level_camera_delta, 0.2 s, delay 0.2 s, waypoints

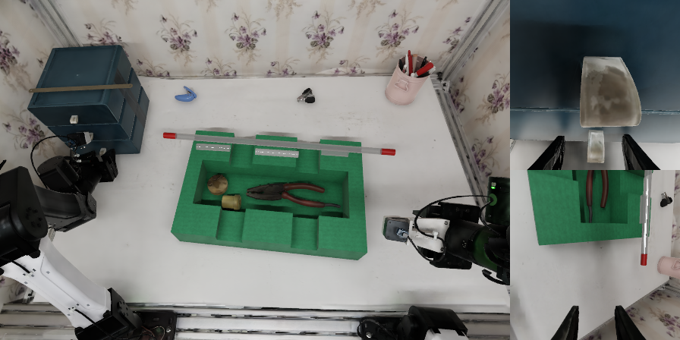R 277 545 172, -19 84 51, 14 -49 86, 32. L -462 715 442, -4 39 92, 100 -1 5, 50. Camera 748, -4 88 47, 100 4 0

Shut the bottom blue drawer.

R501500500499500500501 L503493489501500501501
